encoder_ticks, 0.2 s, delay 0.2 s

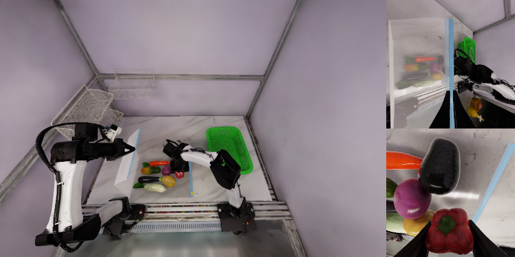R joints 53 112 85 -58 -5 44, 210 18 71, -4 10 -99, 16 -98 -11, 59. L joints 6 64 91 -89 40 -15, 205 219 351, 41 -60 -68, 2 -75 67, 3. Camera -122 -47 911, 63 -3 -78, -2 -100 2
2656,3328,3013,1390,1991,2554,59,2117,2777,3080,1036,2504,1879,3

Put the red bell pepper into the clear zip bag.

2661,3352,2986,1447,1988,2561,54,2114,2771,3080,1036,2504,1879,0
